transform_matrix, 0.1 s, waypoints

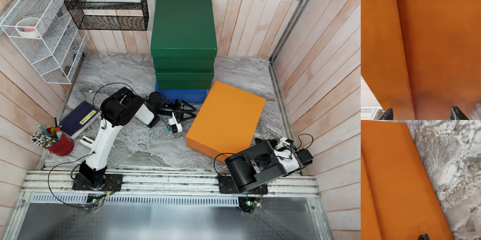R 184 -380 57, 84 22 -50, -47 -17 -86, 0. L 313 -97 67, -14 -99 2, 0 -2 -100, 51. Camera -174 -43 860, 49 1 -87, 2 -100 0
right matrix: 0.276 -0.473 0.836 0.184 -0.960 -0.172 0.220 -0.380 0.040 -0.864 -0.502 0.057; gripper: 0.000
left matrix: -0.990 0.001 -0.141 0.313 0.141 -0.021 -0.990 -0.097 -0.004 -1.000 0.020 0.067; gripper: 0.051

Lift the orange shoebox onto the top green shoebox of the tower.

right matrix: 0.280 -0.463 0.841 0.185 -0.959 -0.161 0.232 -0.379 0.028 -0.872 -0.489 0.058
left matrix: -0.990 -0.013 -0.137 0.313 0.137 -0.015 -0.990 -0.097 0.011 -1.000 0.017 0.064; gripper: 0.050
